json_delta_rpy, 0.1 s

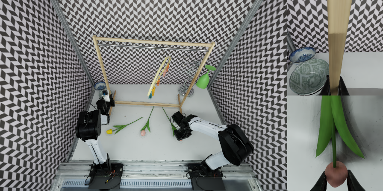R 200 -184 32, -3 -2 -100, 31 -95 1, 32. L 497 343 143, 99 -4 -13, -4 -100 1, 14. Camera -108 72 902, 62 0 -78, 0 -100 0

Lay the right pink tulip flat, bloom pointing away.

{"right": {"position": {"x": -10.0, "y": -2.6, "z": -0.8}, "rotation": {"roll": -0.2, "pitch": 0.5, "yaw": 0.0}, "grip": 0.32}, "left": {"grip": 0.11}}
